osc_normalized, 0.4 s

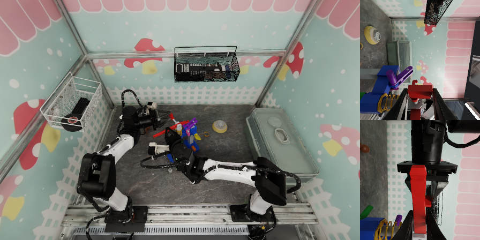R 301 98 285, 93 36 -3, 1 3 100, 17. L 386 101 295, 29 -96 2, -1 2 100, 33. Camera -115 47 883, 63 -1 -78, -1 -100 0

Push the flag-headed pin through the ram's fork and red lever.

[0.004, 0.005, 0.012, -0.002, -0.001, -0.012, 0.92, -0.002, -0.006, -0.001, 0.000, 0.000, 0.000, 0.57]
